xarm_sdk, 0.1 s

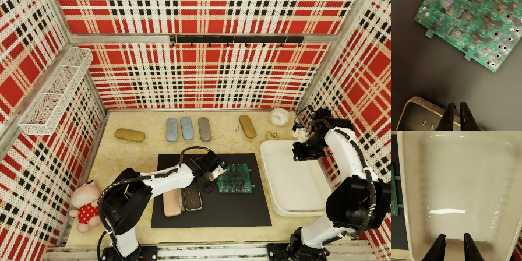R 314 -361 174, 16 2 -99, 9 -100 0, 19. L 264 12 61, 28 -26 -93, -85 -52 -11, 9. Camera -128 80 895, 64 -3 -77, -2 -100 1
right.set_servo_cartesian([313.8, -360.6, 174.4, -179.9, -9.1, 5.3])
right.set_gripper_position(180)
left.set_servo_cartesian([264.0, 11.8, 61.1, -173.4, -21.2, -61.0])
left.set_gripper_position(86)

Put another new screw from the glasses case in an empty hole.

right.set_servo_cartesian([313.8, -360.6, 174.4, -179.8, -9.2, 5.3])
right.set_gripper_position(184)
left.set_servo_cartesian([259.2, 29.4, 73.9, -176.6, -13.9, -73.0])
left.set_gripper_position(81)
